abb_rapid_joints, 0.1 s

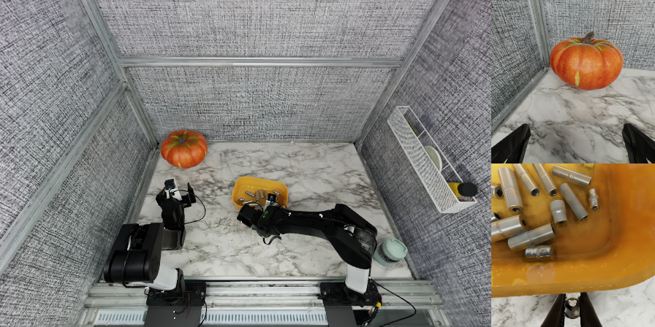R joints 60 110 70 -41 30 72, 259 -29 33, 50 -15 -85, -26 -97 2, 15. L joints 2 87 14 63 -12 -2, 366 350 124, 96 23 -18, 23 -97 0, 92. Camera -109 66 872, 63 0 -78, 0 -100 0
T_ROB_R: MoveAbsJ [59.7,110.4,69.6,-40.5,29.6,72.4], vmax, fine, tool0;
T_ROB_R: g_MoveTo 14.6;
T_ROB_L: MoveAbsJ [2.4,86.6,13.6,62.7,-11.6,-2.0], vmax, fine, tool0;
T_ROB_L: g_MoveTo 91.6;

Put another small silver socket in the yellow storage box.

T_ROB_R: MoveAbsJ [60.1,106.9,77.6,-54.9,28.4,79.3], vmax, fine, tool0;
T_ROB_R: g_MoveTo 0.0;
